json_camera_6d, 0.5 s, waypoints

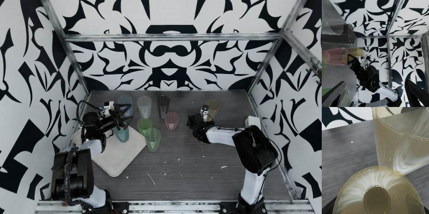R 234 79 1004, 27 -24 93, 94 26 -21, 90. L -148 25 828, 82 -45 36, 1 -62 -78, 90. Camera 894, 0 -63 -78
{"right": {"position": [0.234, 0.079, 1.004], "rotation": [0.188, -0.935, -0.300, 0.944, 0.256, -0.208], "gripper": 0.090}, "left": {"position": [-0.148, 0.025, 0.828], "rotation": [-0.574, -0.643, 0.507, 0.007, -0.623, -0.782], "gripper": 0.090}}

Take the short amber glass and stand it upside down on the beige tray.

{"right": {"position": [0.234, 0.078, 1.003], "rotation": [0.187, -0.935, -0.300, 0.944, 0.256, -0.207], "gripper": 0.056}, "left": {"position": [-0.148, 0.024, 0.828], "rotation": [-0.574, -0.644, 0.507, 0.007, -0.622, -0.783], "gripper": 0.090}}
